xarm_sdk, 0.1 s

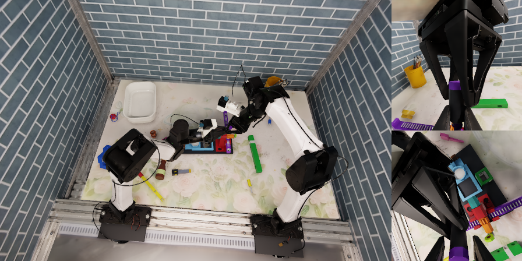R 329 -88 209, -3 49 -87, 88 -40 -25, 34. L 328 -62 189, 27 -96 3, -95 -27 -14, 17. Camera -107 35 911, 51 2 -86, 7 -100 2
right.set_servo_cartesian([329.1, -87.8, 208.8, -163.8, -24.6, 58.5])
right.set_gripper_position(317)
left.set_servo_cartesian([327.7, -62.5, 188.5, -80.0, -81.7, -174.5])
left.set_gripper_position(158)

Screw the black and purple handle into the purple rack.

right.set_servo_cartesian([330.9, -88.1, 215.4, -165.3, -25.5, 58.4])
right.set_gripper_position(310)
left.set_servo_cartesian([327.7, -62.5, 188.6, -79.9, -81.6, -174.6])
left.set_gripper_position(18)
